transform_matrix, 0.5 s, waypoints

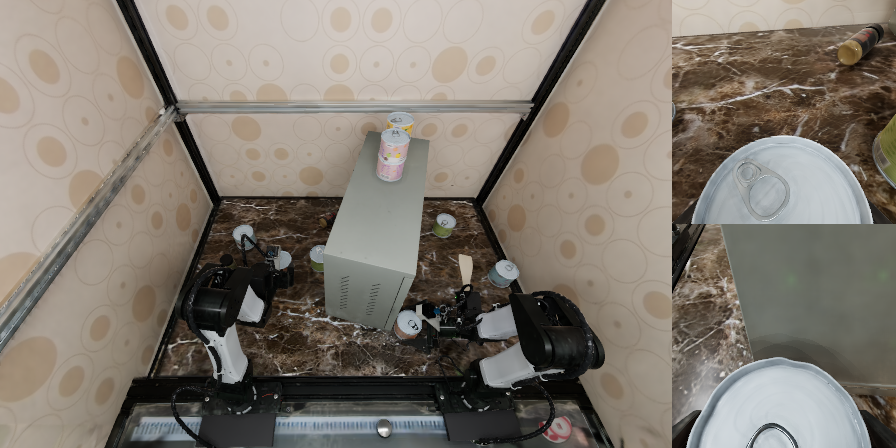R 181 -159 38, 20 91 -37, 98 -22 -1, 92. L 388 244 56, 91 -14 -39, -15 -99 0, 74. Camera -127 69 872, 65 -2 -76, -1 -100 1
right matrix: 0.092 0.975 0.201 0.181 0.357 -0.221 0.907 -0.159 0.929 -0.011 -0.369 0.038; gripper: 0.092
left matrix: 0.390 -0.151 0.908 0.388 -0.057 -0.988 -0.140 0.244 0.919 0.003 -0.394 0.056; gripper: 0.074

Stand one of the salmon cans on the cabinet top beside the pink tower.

right matrix: 0.092 0.975 0.202 0.181 0.357 -0.221 0.907 -0.159 0.929 -0.011 -0.369 0.038
left matrix: 0.326 -0.259 0.909 0.416 -0.085 -0.966 -0.244 0.198 0.941 0.002 -0.337 0.245; gripper: 0.061
